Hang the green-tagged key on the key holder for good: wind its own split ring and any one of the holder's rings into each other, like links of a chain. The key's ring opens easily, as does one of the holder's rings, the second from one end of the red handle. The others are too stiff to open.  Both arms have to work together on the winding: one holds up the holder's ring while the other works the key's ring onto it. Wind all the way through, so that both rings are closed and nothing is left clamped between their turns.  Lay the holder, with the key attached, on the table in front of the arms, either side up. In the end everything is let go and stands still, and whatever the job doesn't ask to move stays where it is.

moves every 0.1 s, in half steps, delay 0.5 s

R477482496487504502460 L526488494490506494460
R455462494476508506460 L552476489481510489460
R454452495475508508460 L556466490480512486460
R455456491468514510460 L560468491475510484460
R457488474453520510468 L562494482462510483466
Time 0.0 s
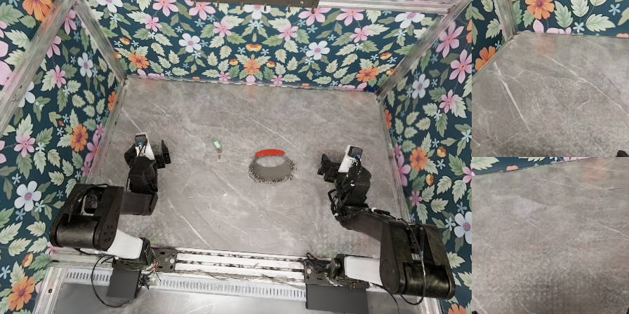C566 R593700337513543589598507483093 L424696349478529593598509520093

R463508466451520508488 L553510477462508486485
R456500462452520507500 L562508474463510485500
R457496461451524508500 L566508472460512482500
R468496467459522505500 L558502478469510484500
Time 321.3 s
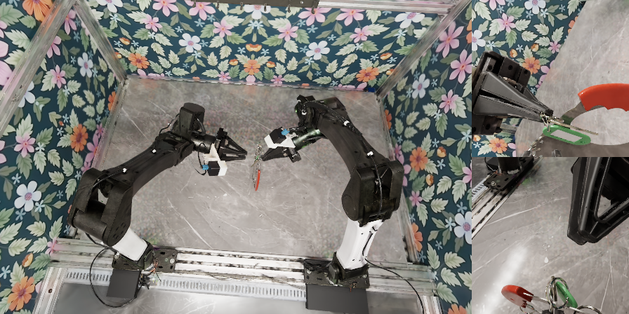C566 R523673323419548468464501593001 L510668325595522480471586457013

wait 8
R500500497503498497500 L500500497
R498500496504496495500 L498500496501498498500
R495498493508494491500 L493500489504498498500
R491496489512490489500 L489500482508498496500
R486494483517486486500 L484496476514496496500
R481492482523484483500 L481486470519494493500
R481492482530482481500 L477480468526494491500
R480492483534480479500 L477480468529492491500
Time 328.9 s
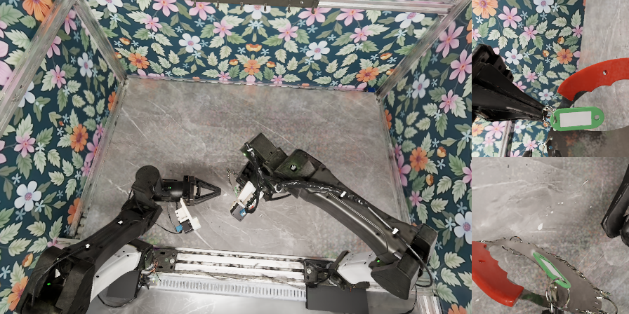C566 R508672301459591510424460551001 L491670297600508502492600502013

R492480504513494553500 L504494501468498504500
R488478505516492555500 L504492501466498506500
R484476507517490557500 L507488501468498504500
R482472509520488557500 L506490500468498504500
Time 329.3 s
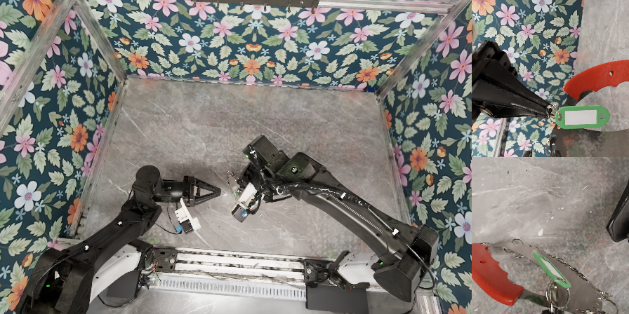C566 R508675300453588508427456552001 L491671297600509503491600496013

R479468509521488552500 L506492500468498504500
R481466507522488548500 L506490500471498504500
R482464506520488541500 L506488500477500502500
R488466505518490534500 L507488498483500501500
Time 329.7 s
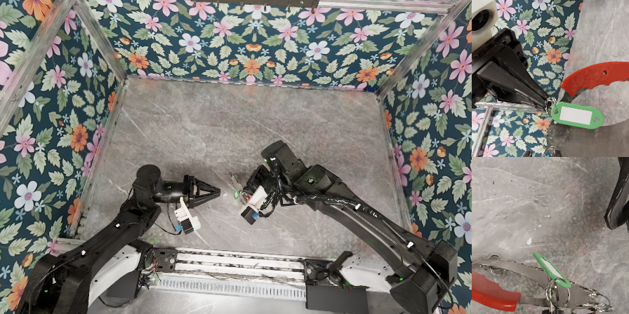C566 R510676300436576510438441551001 L491671297599512504489598482013

R490468505515494526500 L507488498489502501500
R495472503511496518500 L508486499493502499500
R496476502510496513500 L507484501
R499480502507498511500 L507482501
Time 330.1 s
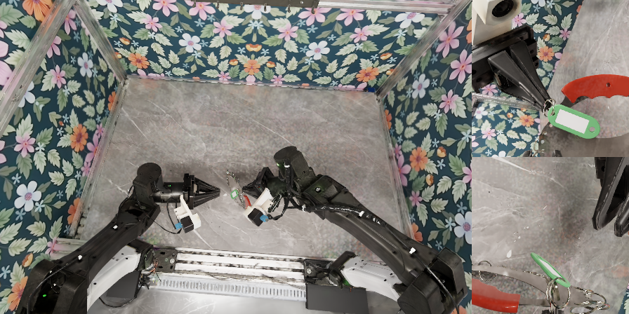C566 R508677300422562511448427545001 L491672297599515504487594469013

R500482500508498509500 L506486502
R500486500506498508500 L503492500
R501492498
hold
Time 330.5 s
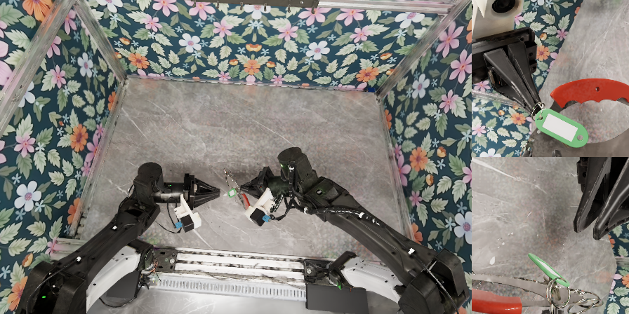C566 R507675301418556511453423542001 L491672297599516504487592464013

hold
hold
hold
hold
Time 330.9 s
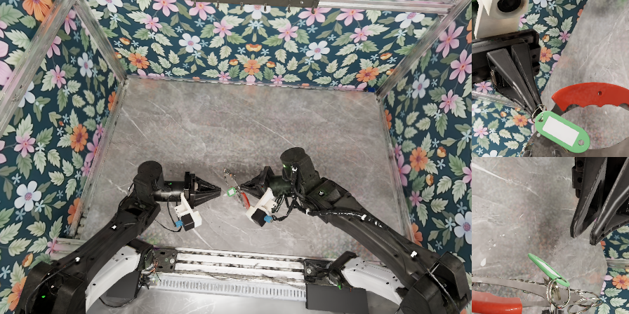C566 R507672301416552512456419539001 L491670297599515503487592464013

hold
hold
hold
hold
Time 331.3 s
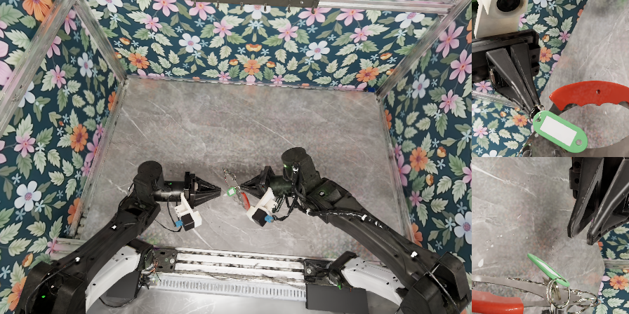C566 R507672301415552512456419539001 L491670297599515503487592464013

hold
hold
hold
hold
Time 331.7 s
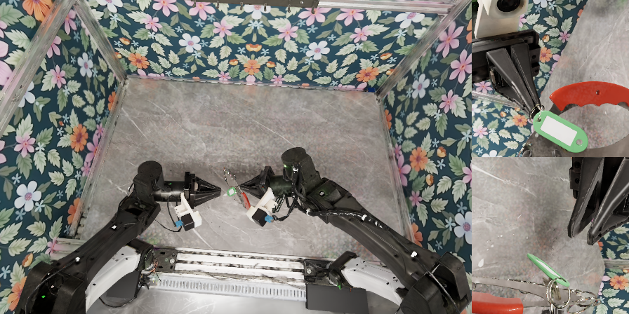C566 R507672301415552512456419539001 L491670297599515503487592464013

hold
hold
hold
hold
hold
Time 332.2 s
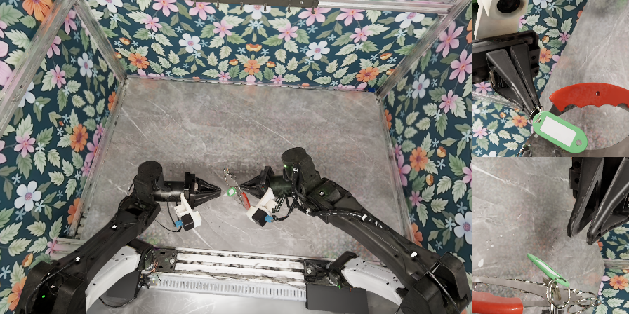C566 R507672301415552512456419539001 L491670297599515503487592464013

L500500500492498501515
R500500500498502499500 L499500502480498502515
L496498502466494503508
R500500500498504499500 L493494502455492504500
R500502503498506499500 L492490504448492506500
R500502503498508499500 L490486502444490505500
R502502504498510499500 L486488504442488506500
R499500504500510500500 L483490501440488506500
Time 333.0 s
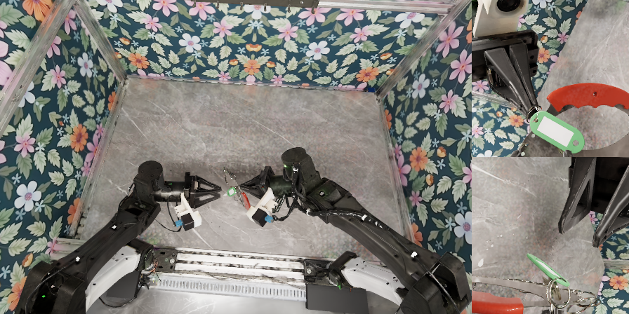C566 R507672301415552512456419539001 L491671297599516502486589457027

R496498505500510500500 L483490501441486508500
R495498503502512501500 L483490501441486508500
R493496505502512501500 L483490501441486508500
R493494505503514503500 L483490504440486509500
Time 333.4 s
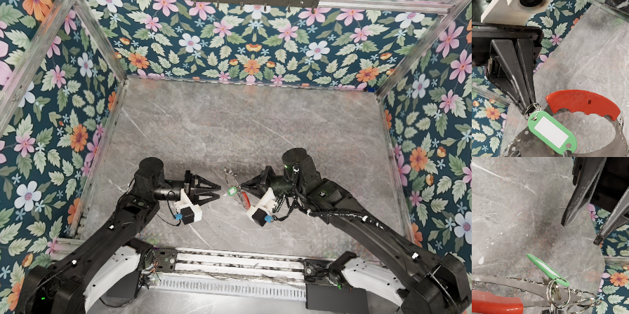C566 R508673301416553514456420540001 L491670297598519501486576436027

R492490509502514504500 L485490503440484509500
R494490510502516504500 L486492501440484509500
R492490512502516504500 L489496501440484512500
R492490512505518504500 L490496505440482512500
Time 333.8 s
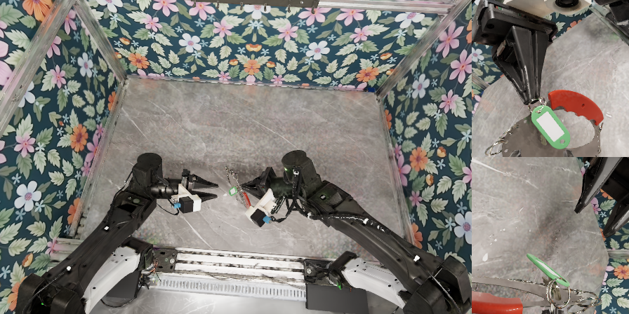C566 R508674301418554518457421543001 L489669298597524502488555417027

R492490512505518504500 L492496506441480513500
R492490512505520504500 L494498508443476515500
R494488513505520504500 L494498508442476516500
R494488513505520504500 L495496509443476517500
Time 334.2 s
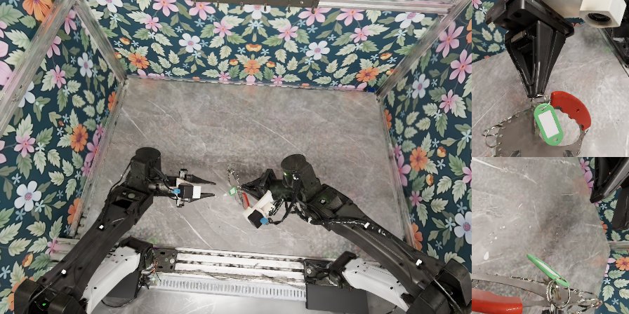C566 R508674301419554522460421546001 L487667298596528501492530405027

R494488516505522504500 L497496510445474516500
R493488515505522507500 L496498507445474516500
R493486515505524507500 L496500507445474516500
R494486516505524507500 L497498510446474517500
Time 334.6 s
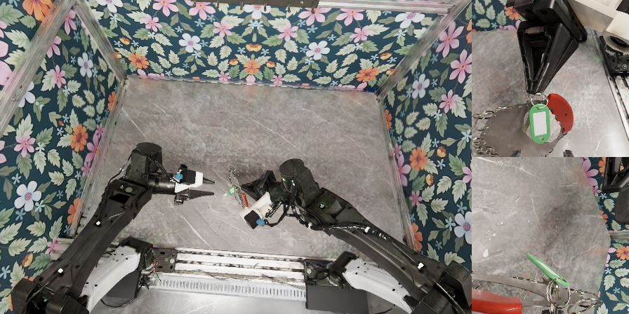C566 R507674301421555528462421549001 L487666299594534500499503400027

R493482518506524505500 L498496509446474517500
R494482519506524505500 L498494509448474518500
R493482518506524505500 L498496509448472518500
R494482519506526508500 L497496510448472518500
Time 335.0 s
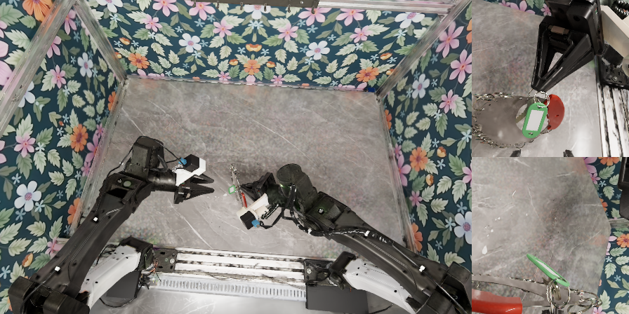C566 R507675301425556535466421552001 L486664300591541500511476403027

R494480519506526508500 L496498507449470520500
R494480519506526508500 L497496510449470520500
R494480519506526508500 L496496507450470518500
R493480518506524508500 L497496510450470518500
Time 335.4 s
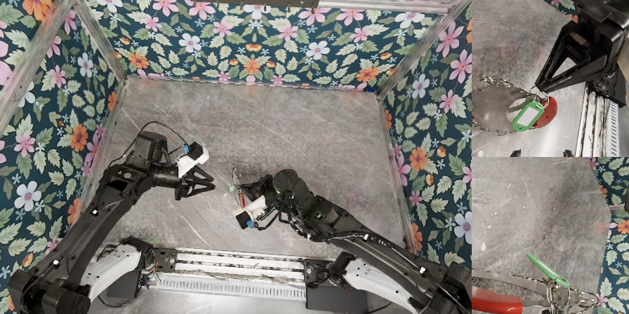C566 R507675301429557542470422554001 L487663301588548499524454414027

R494480519506524508500 L496498507451470521500
R493480518506524508500 L498498509451470521500
R492480519506526508500 L498498509453468521500
R492480519508526506500 L496498507453466521500
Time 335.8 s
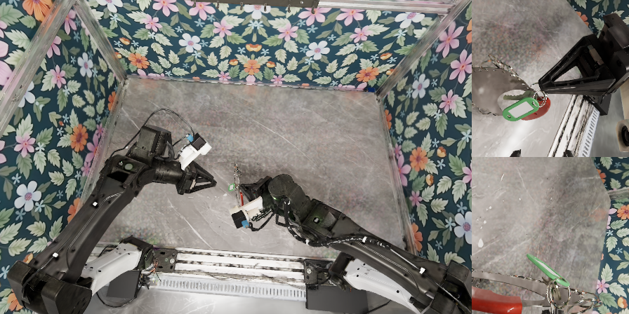C566 R507675302433557548475422557001 L487661303584554497538437432027

R492480522508526506500 L496498507453466521500
R492480522506524508500 L495498509453464521500
R489478522506524508500 L495500509454464524500
R488476521506524508500 L495500506454464524500
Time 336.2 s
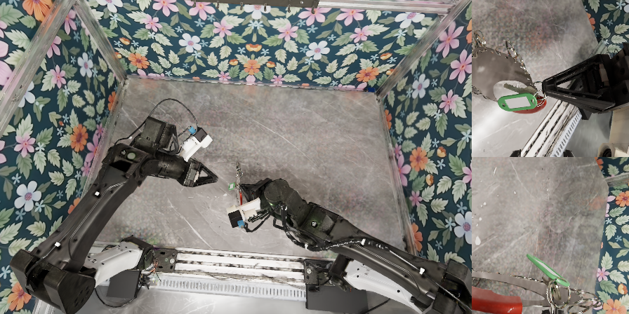C566 R507675302438556554479421558001 L488660304580560494551427455027

R486474520506522508500 L496500507455462522500
R488472521506522508500 L495500506455462522500
R489470522506522508500 L496502505455460522500
R489474519508520506500 L496502505457460523500
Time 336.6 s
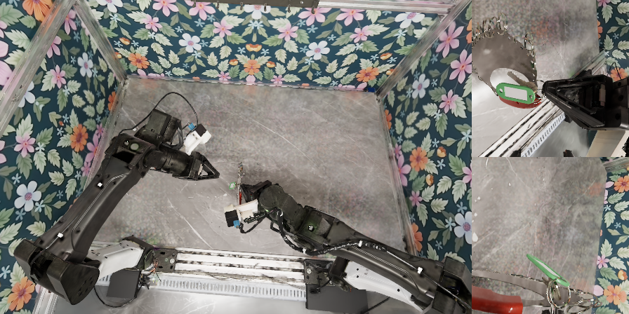C566 R507676302443557560484421560001 L488659305575565492563425480027

R490476518506520505500 L495502503458458522500
R491478516506518505500 L493502505458458522500
R490478518505518507500 L493504505458458522500
R490478518505518507500 L496506505458456522500
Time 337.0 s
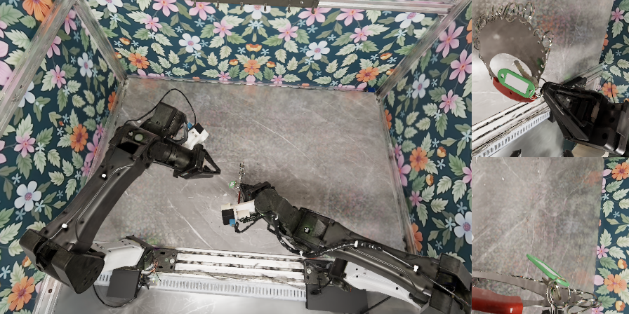C566 R507675303447556564489421560001 L489658306571570489571430508027

R490478515506516505500 L497508503459456520500
R490478515506514505500 L499510502459454520500
R491478513506514505500 L500512503460454519500
R490478515506512505500 L503514503460454519500
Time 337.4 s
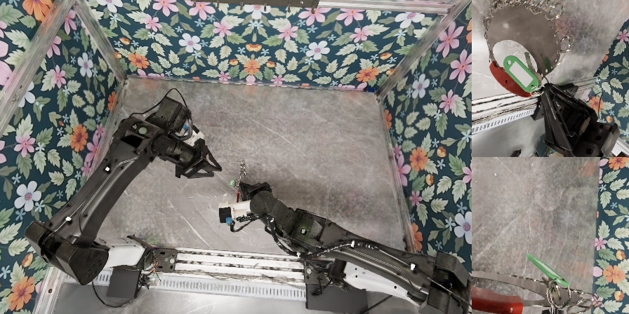C566 R506675303451556567492420560001 L490657307567573488572440534027

R490478515506510505500 L503516503460452519500
R490478515506510505500 L503516503462452517500
R491482511506508505500 L503516503466456516500
R495488506503504505500 L505516504471460515500
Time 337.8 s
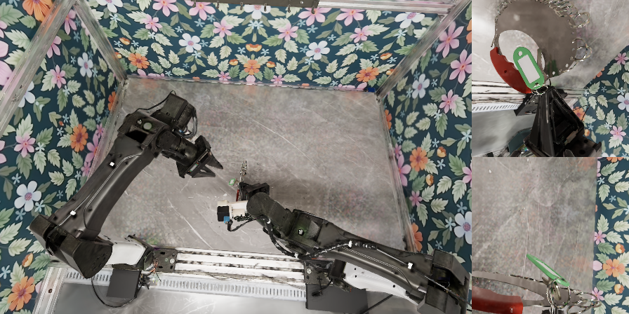C566 R506675304454555570495420560001 L491657307564576486567454558027

R497492503 L506518505478468513500
R497494503 L506520505484474510500
R497494503 L505524507491482508500
R497496503 L505528504494488508500
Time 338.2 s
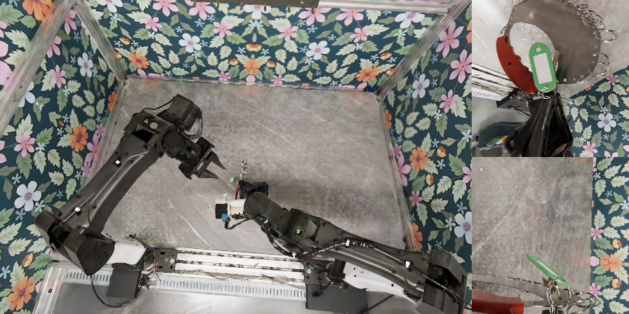C566 R506673305456554572498419559001 L492658306561577485556471578027

L503526503496492507500
L502522504498494506500
L500522506500496506500
L497520503500496506500
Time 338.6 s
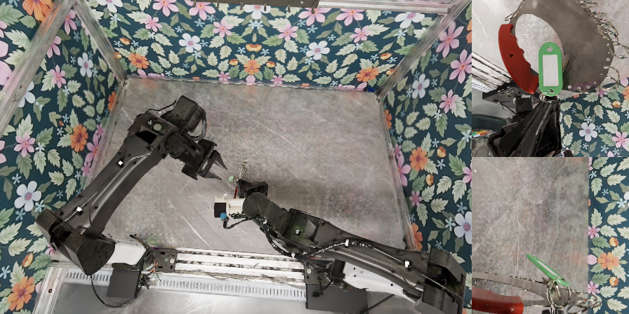C566 R505673305456553573499419559001 L494659306561578485546480586027

L496518502499498507500
L495516503498496506500
L495514503499498504500
L495514503499498504500
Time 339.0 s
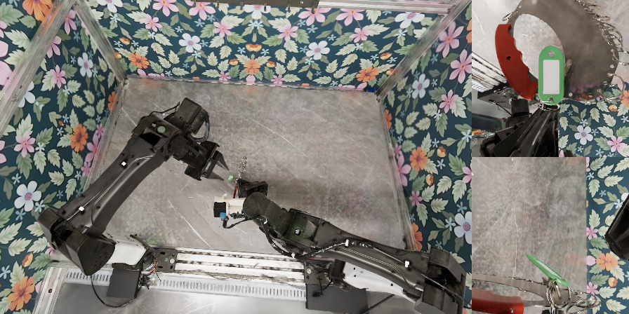C566 R505672305456552573500419558001 L495661306561578486545481588027

L496514502
L496510502
L497506503
L499504502
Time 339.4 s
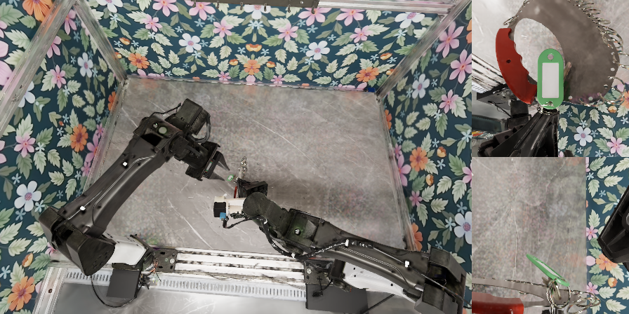C566 R505672305456552573500419558001 L495661306561578486544481588027

hold
hold
hold
hold
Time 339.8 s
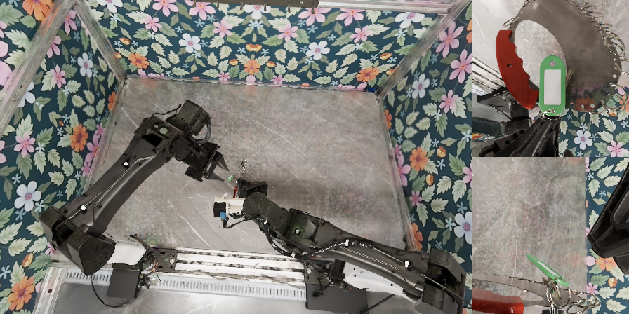C566 R505672305456552573500419558001 L495663307559579486544482588027

hold
hold
hold
hold
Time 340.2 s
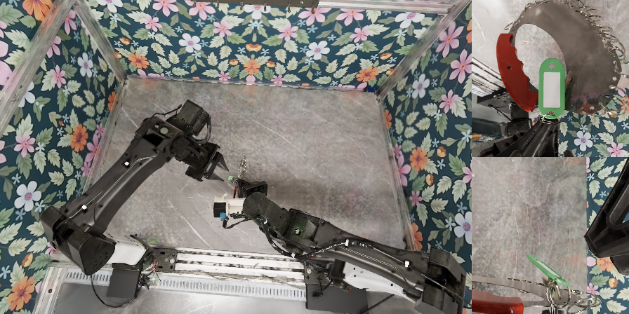C566 R505672305455552573500419558001 L495663307559579486544483588027

hold
hold
hold
hold
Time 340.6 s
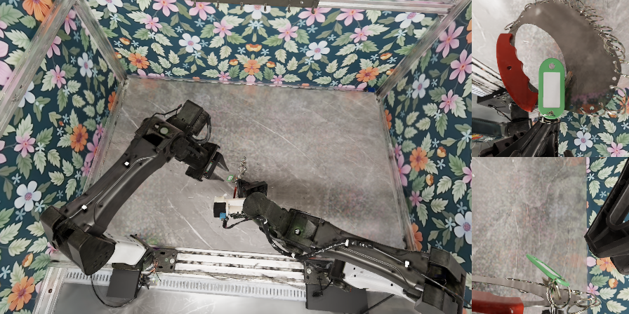C566 R505672305455552573500419558001 L495663307559579486544483588027

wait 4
L507506501
L513512500
L520520501
L524522499
L520518504
L516514506
L513514506
L513514503
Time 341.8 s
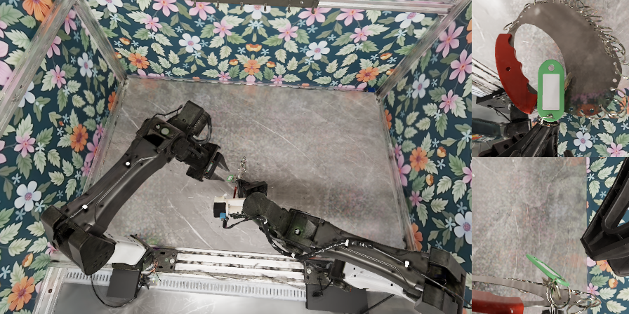C566 R505672305455552573500419558001 L496665306559579485544483588027

L513514503
L513512503
L510512503
L509512502
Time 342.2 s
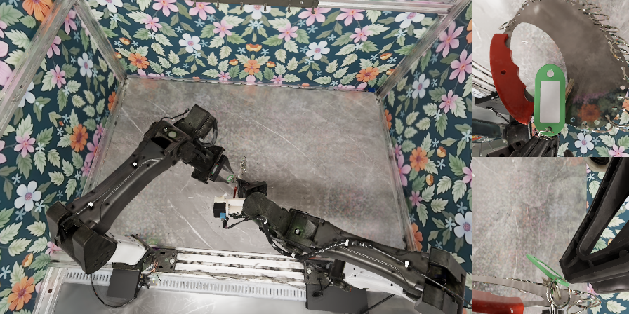C566 R505672305455552573500419558001 L499667306559579485544483588027

L506508502
L505506504
L503502503
L503502503
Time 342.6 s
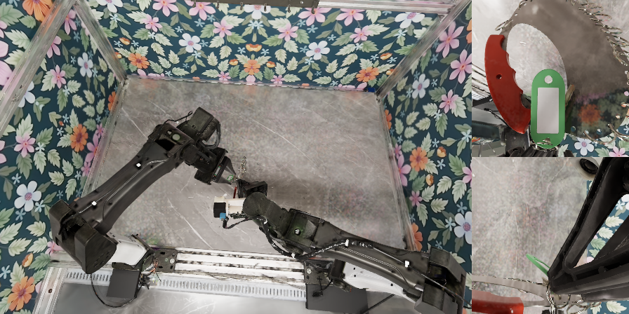C566 R505672305455552573500419558001 L500669306559579485544483588027

hold
hold
hold
hold
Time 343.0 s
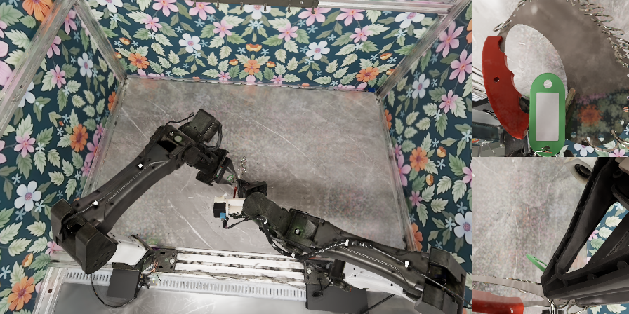C566 R505672305455552573500419558001 L501670306560579486544483588027

hold
hold
L503500500
L506502500
L506502500
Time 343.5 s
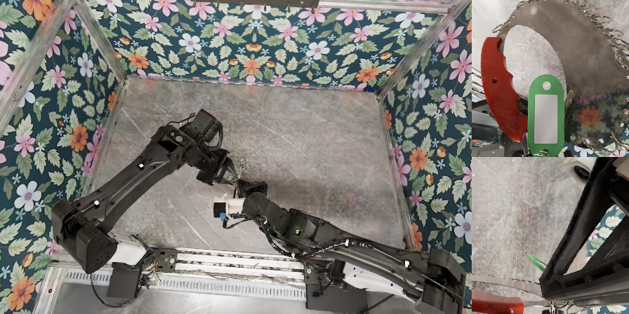C566 R505672305455552573500419558001 L501670306559579486544483588027

hold
hold
hold
hold
L498502499499500502495
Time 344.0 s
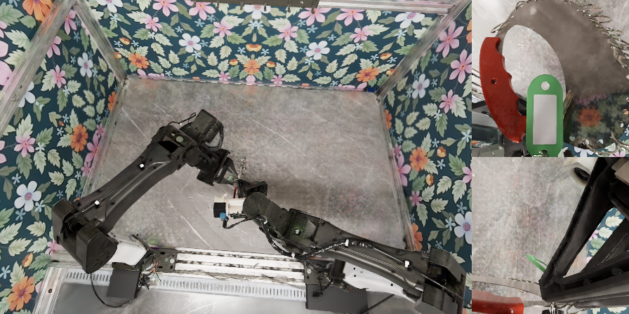C566 R505672305455552573500419558001 L502671306559579486544483588027

L498502499499500502495
L498502499499500502495
hold
hold
hold
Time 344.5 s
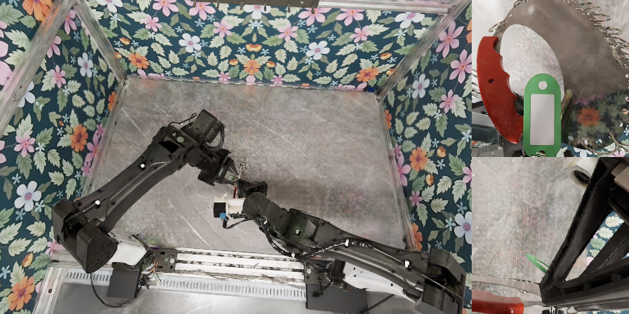C566 R505672305455552573500419558001 L502671306559579486544482588025

hold
hold
L498500499500500500495
L498498499500500500495
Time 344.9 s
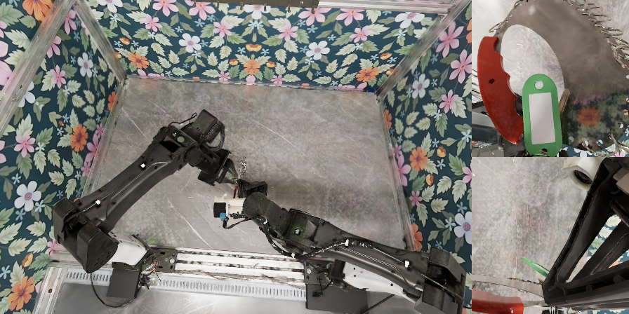C566 R505673305456552573500419558001 L502671306559579486544483588021

L498498499500500500495
hold
hold
L500498500500500500507
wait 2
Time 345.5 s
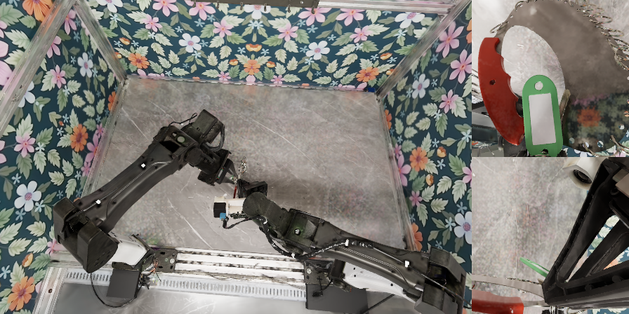C566 R505673305456552573500419558001 L502671306559580486544483588019

hold
hold
hold
hold
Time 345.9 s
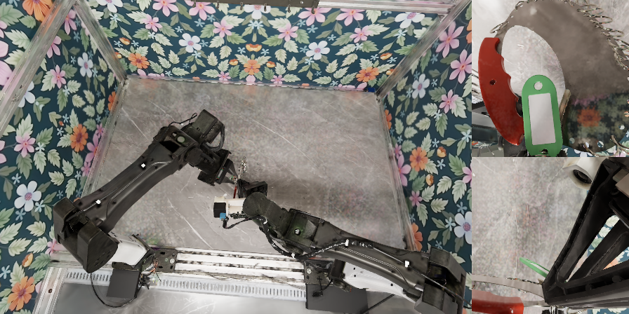C566 R505673305456552573500419558001 L502671306559580486544483588019

L499498502504508498500
L499500502507516498500
L496500502511524496500
L499500502512528495500
L499500502511532493500
L499500502511532493500
L497500500511532493500
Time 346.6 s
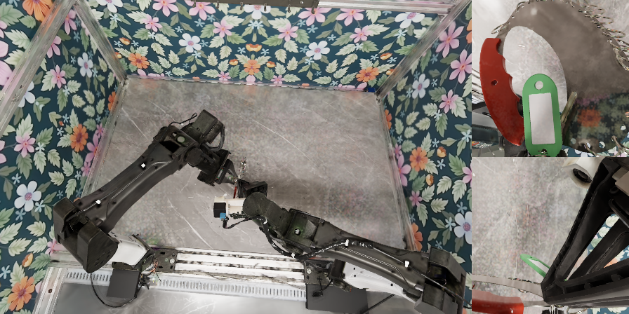C566 R505673305456552573500419558001 L501671306558580485546483587019

L496500499512532495500
L494500500514532493500
L496502502514532493500
L494502500514530493500
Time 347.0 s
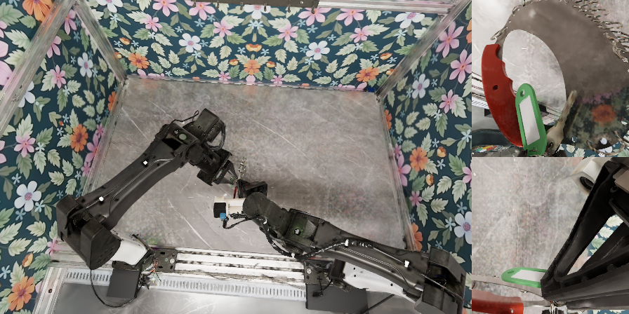C566 R505673305456553573499419558001 L501671306557580481557478579019

L494502500512530495500
L494504500514530496500
L494504500514530496500
L494504500515530495500
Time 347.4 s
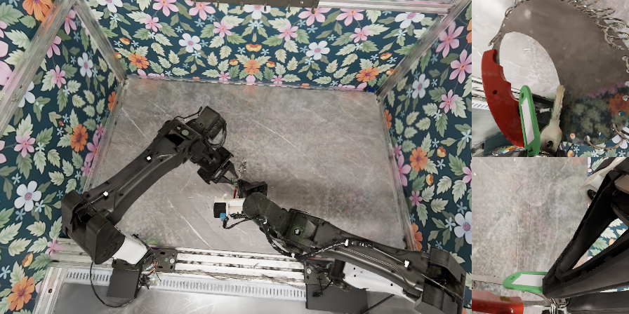C566 R505673305456553572499419559001 L501671306557580478567471569019

L494504500514532493500
L493506499514532493500
L493506499514530496500
L493506499515530495500
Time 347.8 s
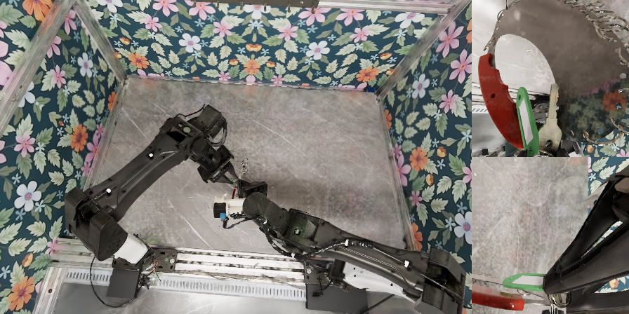C566 R505673305456553572499419559001 L501672306555580476575465557019

L496504499515530495500
L497502500511522496500
L497502500507514498500
L497502500504508498500
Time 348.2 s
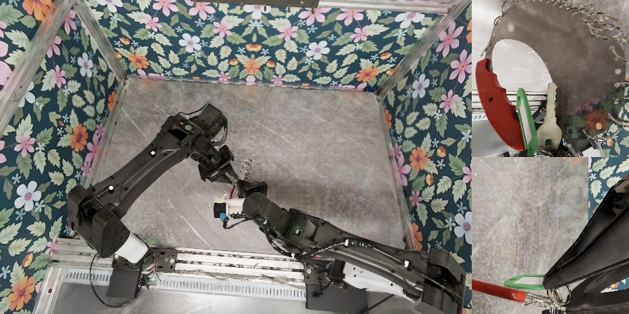C566 R505673305456553572499419559001 L501672306554580474581460544019

L497502500501506498500
hold
hold
hold
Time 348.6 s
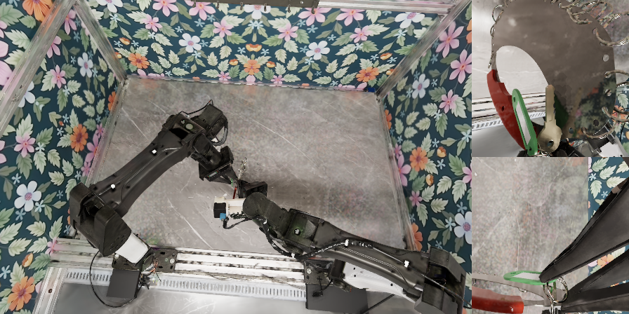C566 R505673305456553572499419559001 L501672306553580473584456533019

hold
hold
hold
hold
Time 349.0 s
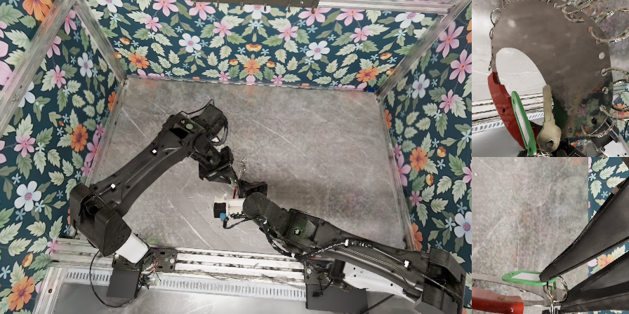C566 R505673305456553572499419559001 L501672306553580473584455530019

hold
hold
hold
hold
